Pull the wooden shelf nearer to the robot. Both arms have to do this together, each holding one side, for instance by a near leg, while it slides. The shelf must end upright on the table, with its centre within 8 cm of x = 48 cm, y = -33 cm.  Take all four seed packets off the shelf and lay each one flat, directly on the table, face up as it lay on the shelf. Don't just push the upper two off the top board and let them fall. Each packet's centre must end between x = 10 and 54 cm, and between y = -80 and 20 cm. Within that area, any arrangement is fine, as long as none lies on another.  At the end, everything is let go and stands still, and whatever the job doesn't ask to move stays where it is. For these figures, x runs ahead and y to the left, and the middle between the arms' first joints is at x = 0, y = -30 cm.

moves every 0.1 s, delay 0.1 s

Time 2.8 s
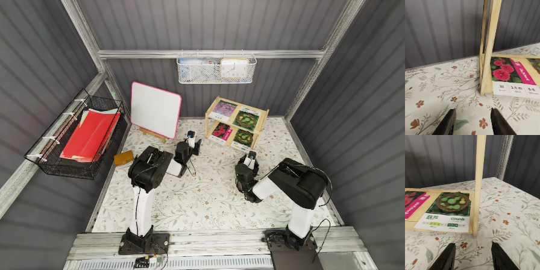C551 R563679358542519589591500458041 L489679389538520590592499462041

R499501499501503500500 L511503503501504501500
R500502499 L508503502501503501500
R500502499 L506501502
R500502499 L506500502
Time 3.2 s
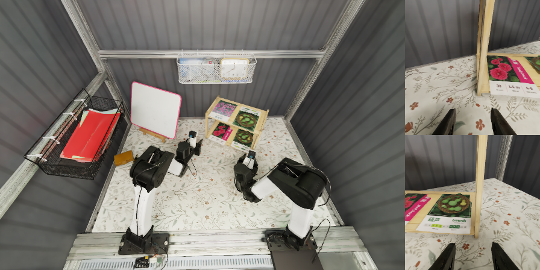C551 R562678358542518589590501457041 L490680389539520590592499460041

R500502499 L506500502
R500502499 L506500502
R501502499 L505499502
L503498501
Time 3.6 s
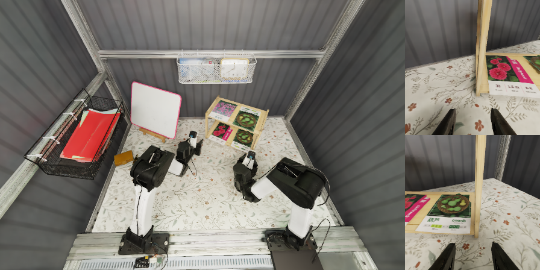C551 R562678358544518588590501456041 L491681389540520589591500459041

L502498501
hold
hold
hold
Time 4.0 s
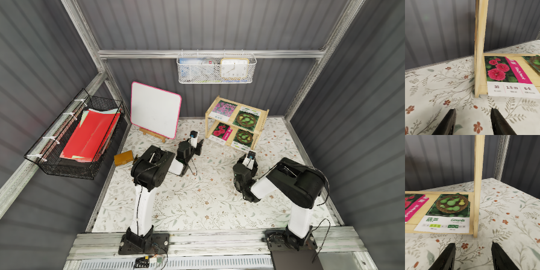C551 R562679357544518588589501455041 L492681390541520589591500458041

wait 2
R507505512 L508501513
R514510524501501500500 L516502525502501499500
R515511526 L517504526
R514506528503499501500 L515508523500501500495
R508500526504497502500 L512510518498501501495
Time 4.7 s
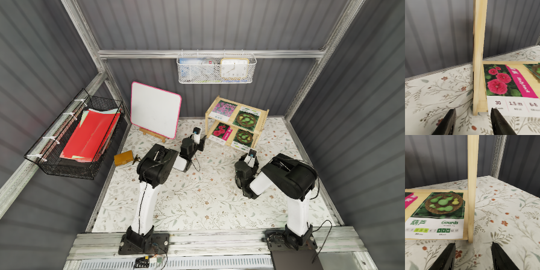C551 R568684362548519586587499451041 L497680397542515589590501457039

R505498525504496502500 L511508519
R503498521503496501500 L509508514
R504497517502496501495 L507508511498500501495
R502497515502496501495 L506509509497500501495
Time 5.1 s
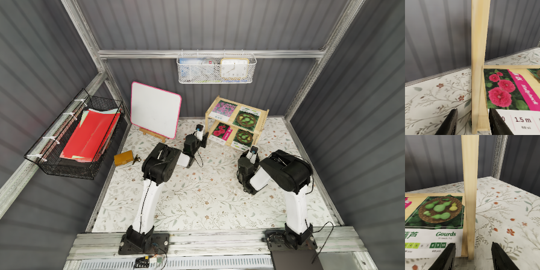C551 R570685369548518586587501452039 L500680403543514589590501456035

R502497514502497501493 L505509508497500501500
R502497513502497500494 L503508508497500501500
R502498512501497500500 L503507508
R502497511501497500500 L503507508
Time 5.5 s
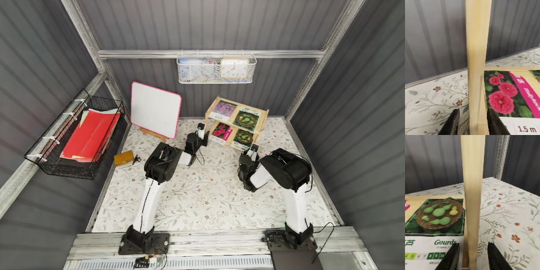C551 R571685372547517587588502452031 L502681406543514589590501456032

R502497511501497500500 L503508507
R501498508501497499495 L501508504497500501495
R500499506501498499495 L500508501497500501495
R499498504501498499493 L499507500498500501493
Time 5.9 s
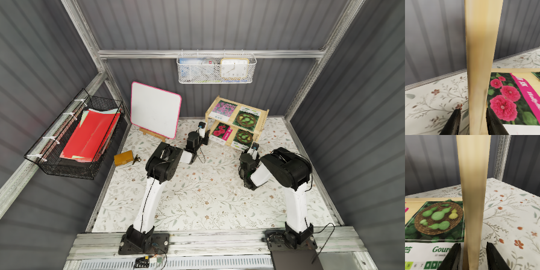C551 R572685374546517587588502453027 L503681408543514589590501456028

R499496504501498500493 L499506500498500501493
R499496503501498500493 L499506500498500501493
R500496503501498500493 L499505500498500501493
R500496503501498500493 L499504500499500501493
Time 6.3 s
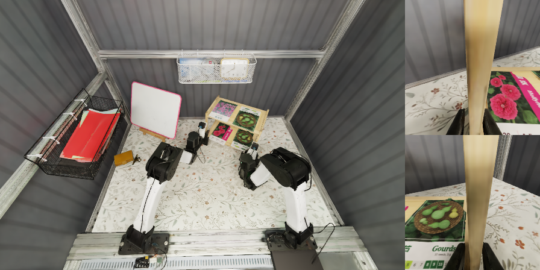C551 R572686375546518587588501453017 L503682408543515589590501456018

R500496502501499500494 L499503500499500501493
R500497501501499500495 L499502500499499500495
R499497501501499500495 L499500501500499500495
R499497500501499500495 L499500501500499500495
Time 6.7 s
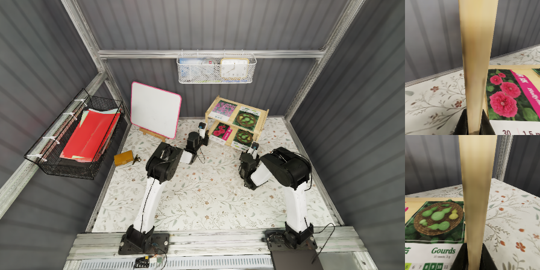C551 R573685375545517587589501454009 L503683408544517588590501456009

R499498500501500500495 L499500501500499500495
R499498500501500500495 L500499500500500500495
R500498500501500500507 L500500500500500500507
hold
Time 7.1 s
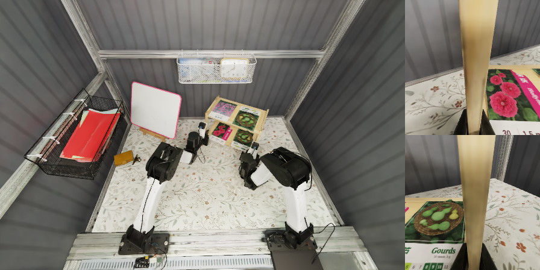C551 R573685375545517588589502454009 L503683408543517589590501456009

hold
hold
hold
hold
R497495499501498500500 L494496493500497500500
